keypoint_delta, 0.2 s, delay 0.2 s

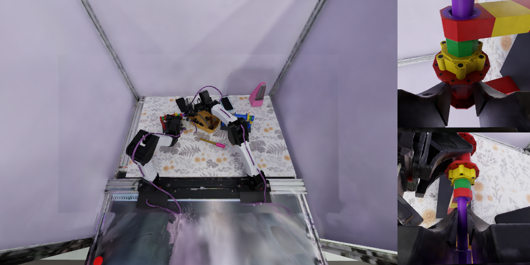R -110 827 635, -95 30 -12, -19 -21 96, 15. L -224 833 616, -17 27 95, 6 96 -26, 34. Camera 958, -2 86 51, 100 2 0

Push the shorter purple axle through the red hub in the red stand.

R502500501504503482497495516 L500500500499468509503533491
